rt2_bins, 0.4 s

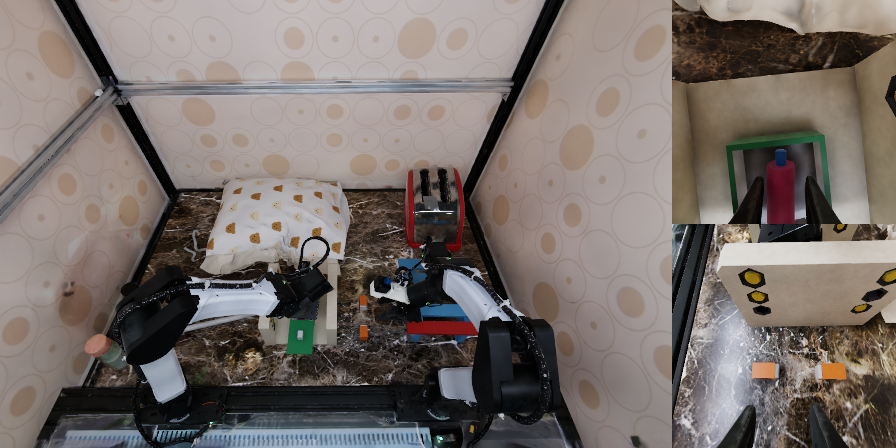R 198 -182 114, 2 71 -70, 100 -3 -1, 40. L 246 29 37, 42 -7 -91, -14 -99 1, 28. Camera -151 -56 866, 64 -1 -76, -1 -100 0

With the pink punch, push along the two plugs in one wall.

0 128 128 128 128 128 128 147 127 128 128 129 129 128 178
